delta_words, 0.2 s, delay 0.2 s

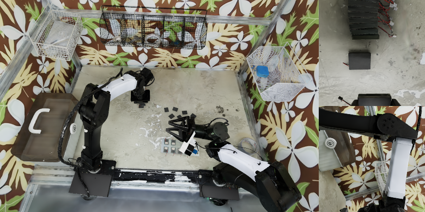R 55 653 302, -98 -17 9, 18 -95 25, 43. L -83 850 544, 7 99 10, 100 -7 3, 28. Camera 926, 1 85 52, 100 -2 0

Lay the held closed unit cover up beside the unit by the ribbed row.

R right 0 tipaway 0 open 1 L left 1 down 16 near 1 tipnear 2 tipleft 1 close 14
